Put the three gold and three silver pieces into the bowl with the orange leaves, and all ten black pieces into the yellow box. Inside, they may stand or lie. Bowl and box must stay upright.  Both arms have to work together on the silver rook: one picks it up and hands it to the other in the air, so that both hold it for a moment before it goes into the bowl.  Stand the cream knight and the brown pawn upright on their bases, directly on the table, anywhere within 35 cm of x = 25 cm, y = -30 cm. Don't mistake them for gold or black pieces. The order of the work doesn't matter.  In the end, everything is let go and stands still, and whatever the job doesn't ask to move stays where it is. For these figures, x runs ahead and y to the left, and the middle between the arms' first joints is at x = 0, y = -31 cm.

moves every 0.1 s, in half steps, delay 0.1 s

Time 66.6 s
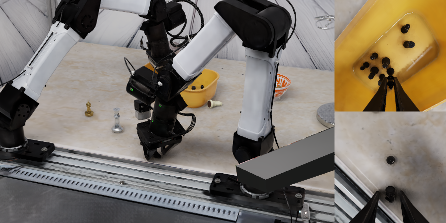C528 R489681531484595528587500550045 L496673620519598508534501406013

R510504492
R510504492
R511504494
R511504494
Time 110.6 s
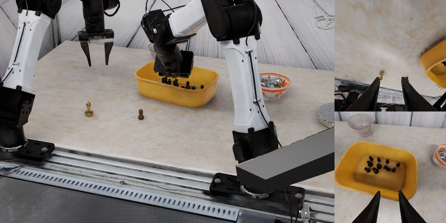C528 R503658599519574565597495477040 L445658618504598482598500520043

R320518424443388501500
R321522422445394494500
R327528414445400488500
R321532422455412488500
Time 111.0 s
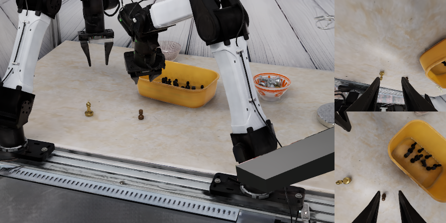C528 R476658592490588547596495529040 L445658618504598482598500520043

R319532433465422491500
R351548452477442495500
R383562465484460497500
R445572477486478497500
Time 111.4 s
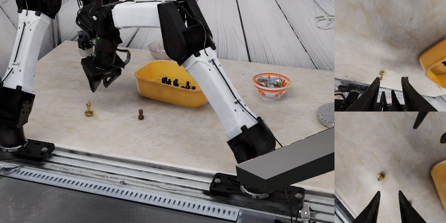C528 R447662586480593531579497561040 L445658618504598482598500520043

R477570489489490498500
R494554496491494499500
R494542500494496502500
R490542502495496504500
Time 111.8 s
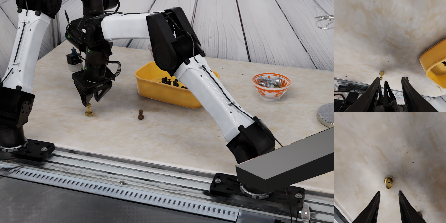C528 R443671584482595526576497565040 L445658618504598482598500520043

R488544502495496504500
R485532505498496507500
R480518509501496508500
R482510509501496508500
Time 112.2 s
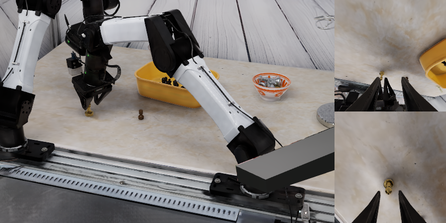C528 R442674585481595527576497565040 L445658618504598482598500520043

R485508505499496509500
R487508505498496507500
R487510505498496507500
R488510502498496507500
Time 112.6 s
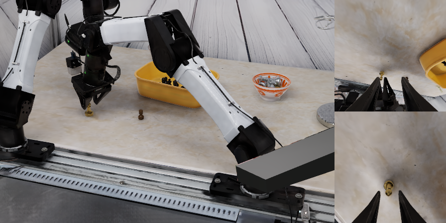C528 R442674585481594527576497565040 L445658618504598482598500520043

R488510502498496507500
R490510502498496505500
R493512498
R497512497
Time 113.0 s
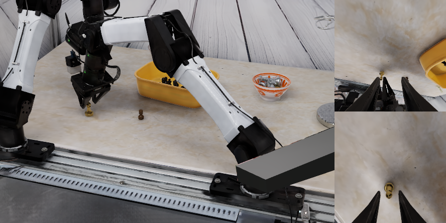C528 R441674586478594527576499565040 L445658618504598482598500520043

R499504498
R498496501
R498492501
R500494500
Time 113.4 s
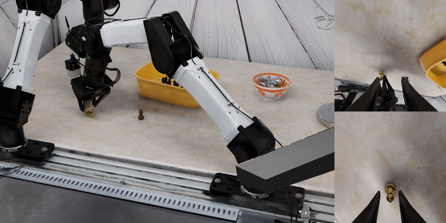C528 R440676586478594526575500566040 L445658618504598482598500520043

R500494500
R500494500
R500494500
R500494500
R500494500
R500494500
R500494500500500500460 L474492571541518502500
R500494500500500500460 L450484644584538504500
R500494500500500500482 L423468664612548504500
R500494500500500500489 L412444663625552506500
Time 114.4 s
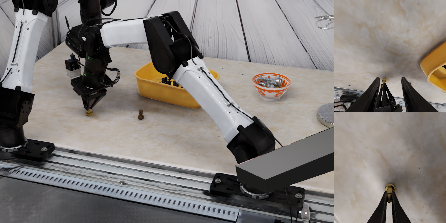C528 R440676586478594526575500566012 L440659625504600498599497512043

R500494500500500500489 L423430640628556501500
R500494500500500500489 L439422632630562496500
R500494500 L425448612615556495500
R498496501 L410468594602550495500
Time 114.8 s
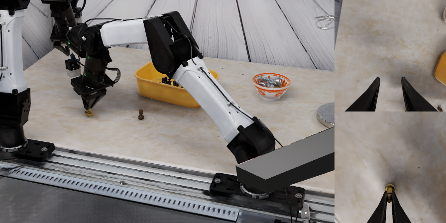C528 R440675586478594526575500566012 L424657637510589545599496487043

R500498500 L411482583577536496500
L422484573558526496500
L466466565546520498500
L500472547532518499500
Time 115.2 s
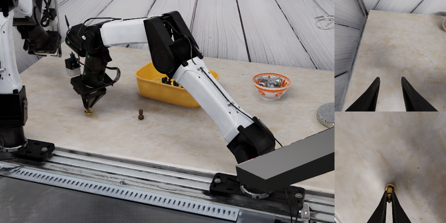C528 R440675586478594526575500566012 L404658645518571568597498477043

L518484527520516501500
L518490519515512499500
L512494517513508500500
L512496517511508500500
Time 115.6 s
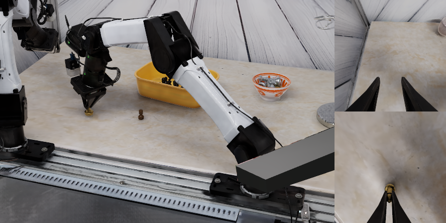C528 R440675586478594526575500566012 L405657647521567571596500472043

L509498514508506499500
L508496510504504501500
L504494505
L501496502
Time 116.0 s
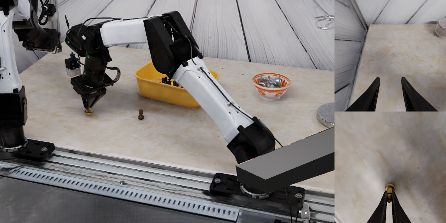C528 R440675586478594526575500566012 L406657649523565572595500470043

hold
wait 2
R500458517509500507490
R500414534515502514490
R550386544521510518490
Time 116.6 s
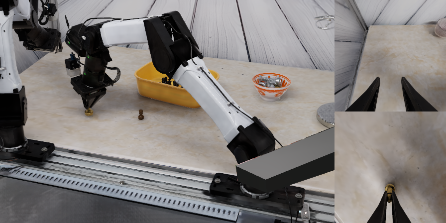C528 R441674586477594526575500566012 L406657649523565573595501469043

R597366552527518522490
R649374553529528521490
R662388561534534524490
R665412562536538523490
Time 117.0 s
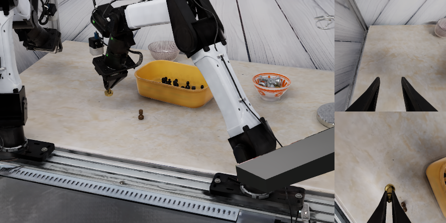C528 R463657591474589538583500556012 L406657649523565573595501469043

R661428557537540521490
R659428558541540519490
R658418562547542519490
R662416565554544519490
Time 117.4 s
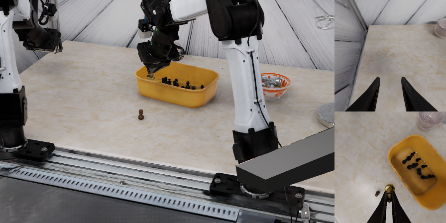C528 R489651595478582552592500539012 L406657649523565573595501469043

R666420566557544516490
R669438562555542512490 L499496503
R670452560553540511490 L499496503
R671478555547538506490 L499496503
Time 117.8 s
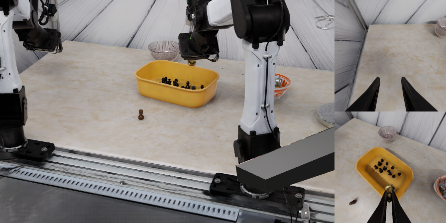C528 R522644602490566574599500513012 L406657649523565572595500469043

R670494554543534502490
R667494551542530500490
R667488551541528496490
R652496550537524495490
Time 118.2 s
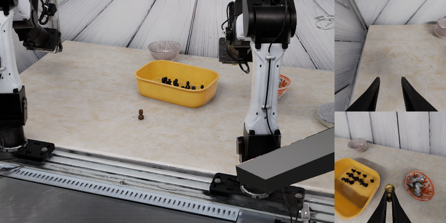C528 R553646607509554584599500490012 L406657649523565572595501469043

R636504547532520495490
R600524536524514496490
R574540529518508498490
R543548520512504498490
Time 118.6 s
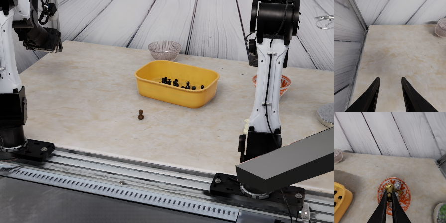C528 R574651611520546586597500477012 L406657649523565572595501469043

R525550516508502499490
R509540514508500499490
R504532511508498499490
R503528509506500500490
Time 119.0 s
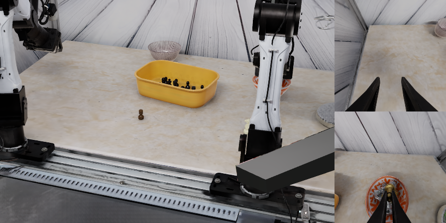C528 R576658611521546586597500476012 L406657649523565572595501469043

R502530506504500499490
R502522506
R501516504
R502510506
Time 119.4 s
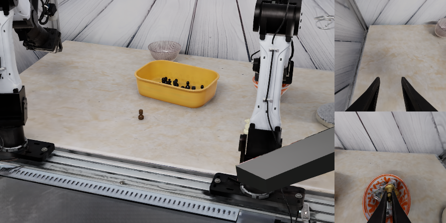C528 R576661612521545587597500476012 L406657649523565572595501469043

R502510506
R502510506
R501512504
R501512502
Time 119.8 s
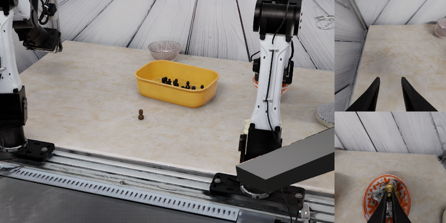C528 R576661612521545587597500476012 L406657649523565572595501469043

R501506502
hold
hold
hold
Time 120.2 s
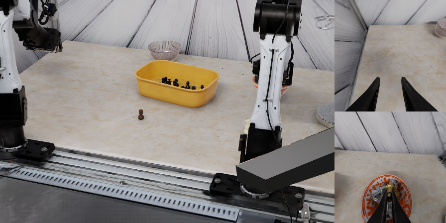C528 R576662612521544587597500476012 L406657649523565572595501469043

hold
R499502498498500501514
R500502500498500501512
R499502498498500501510
hold
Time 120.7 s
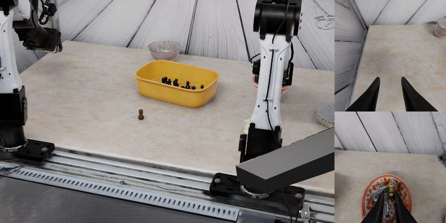C528 R576662612521544587597500476023 L406657649523565573595501469043

hold
hold
hold
hold
R498482475492502503500
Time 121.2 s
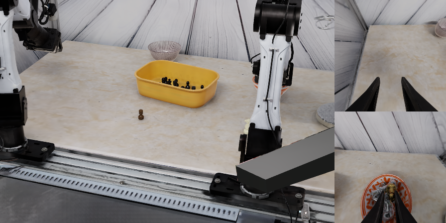C528 R576662612521544587597500476023 L406657649523565573595501469043

R493462451487504505500
R483448404481506507500
R476434373483510506500
R466458340477512508500
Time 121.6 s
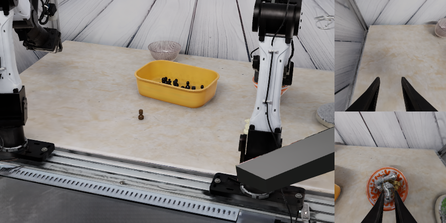C528 R573657600521551583597500476023 L406657649523565573595501469043

R464488322469514509500
R462506316465514510500
R459506315465514510500
R459492334476512509500
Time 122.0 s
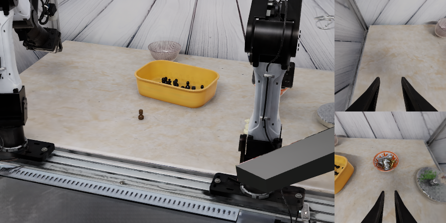C528 R569652577523560577596499471023 L406657649523565573595501469043

R464484347481512507500
R471482385489508506500
R477482413495504504500
R487500447492504503500
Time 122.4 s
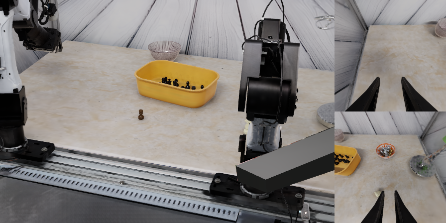C528 R563644557525561576595500469023 L406657649523565573595501469043

R491510469492502503500
R496516484492502503500
R499508492
R501502496
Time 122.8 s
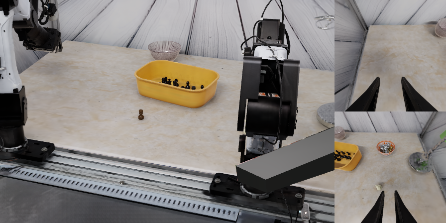C528 R562645552524563574595500469023 L406657649523565573595501469043

hold
hold
hold
hold
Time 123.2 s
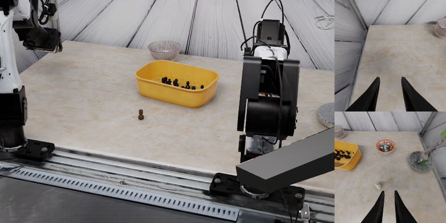C528 R561645551524563574595500469023 L406657649523565573595501469043

hold
hold
hold
hold
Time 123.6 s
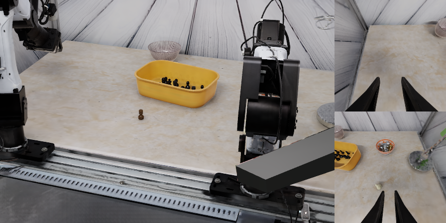C528 R562645551524563573595500468023 L406657649523565573595501469043

hold
hold
hold
hold
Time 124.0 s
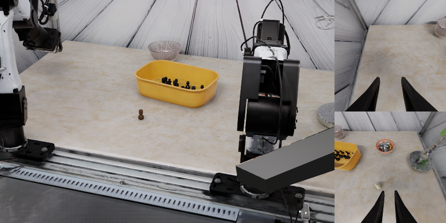C528 R562645551524563573595500468023 L406657649523565573595501469043

hold
hold
hold
hold
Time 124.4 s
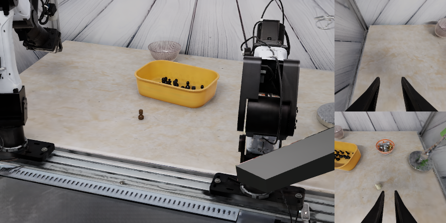C528 R562645551524563573595500468023 L406657649523565573595501469043

done
